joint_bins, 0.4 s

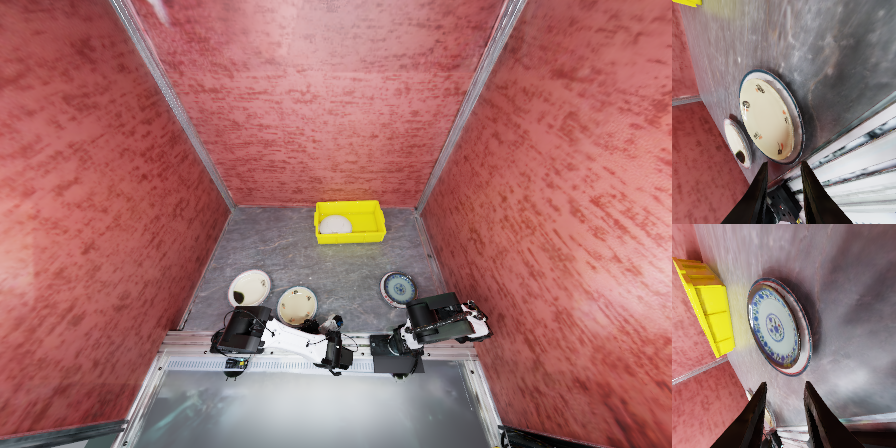R joints -84 82 36 -68 -44 -28, 127 -407 83, 65 36 -67, -61 -28 -74, 32. L joints -98 116 78 -81 -34 -47, 54 34 78, 61 32 -73, -63 -37 -69, 31. Camera -129 -65 924, 63 0 -78, 1 -100 1

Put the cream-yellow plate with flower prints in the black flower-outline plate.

128 128 128 128 128 128 89 129 128 127 129 129 129 89
